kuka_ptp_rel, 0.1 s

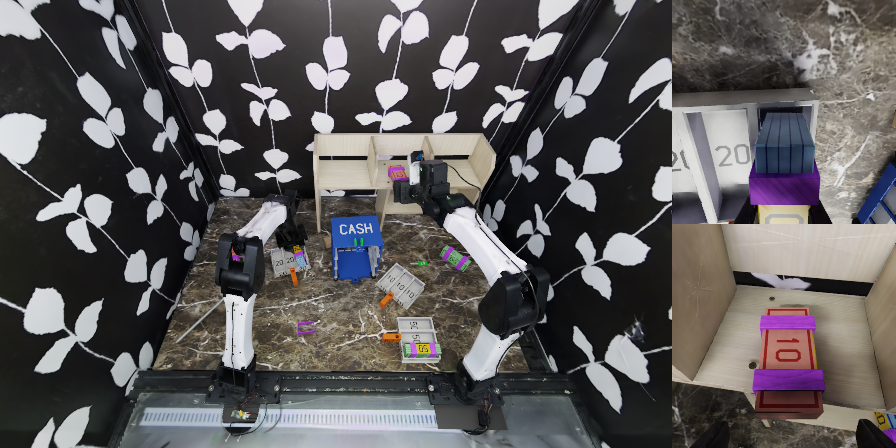R joints 18 103 98 -25 6 3, 521 -169 291, 86 14 -49, 16 -99 0, 79. L joints -13 126 107 -67 7 -29, 429 194 63, 4 -15 -99, 30 -94 15, 26. Camera -134 55 883, 64 0 -77, 1 -100 1

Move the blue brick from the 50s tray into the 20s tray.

R: GRIP(79.7)
L: PTP_REL {A1 0.01, A2 -0.04, A3 -0.09, A4 -0.01, A5 0.00, A6 0.03}
L: GRIP(10.0)
